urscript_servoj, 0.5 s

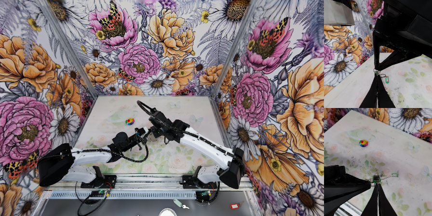R joints 54 76 74 -50 16 18, 242 -50 242, 58 31 -75, 49 -87 2, 2. L joints -53 77 25 54 2 18, 235 -19 225, 57 -82 2, -77 -55 -31, 2. Camera -149 -83 875, 65 1 -76, 0 -100 0
servoj([0.9379, 1.3290, 1.2947, -0.8700, 0.2819, 0.3151]) # right
rq_move(249) # right
servoj([-0.9217, 1.3467, 0.4381, 0.9368, 0.0392, 0.3127]) # left
rq_move(250) # left

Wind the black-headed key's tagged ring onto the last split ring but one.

servoj([0.9356, 1.3285, 1.2901, -0.8701, 0.2727, 0.3071]) # right
rq_move(255) # right
servoj([-0.9240, 1.3503, 0.4353, 0.9363, 0.0175, 0.3211]) # left
rq_move(255) # left
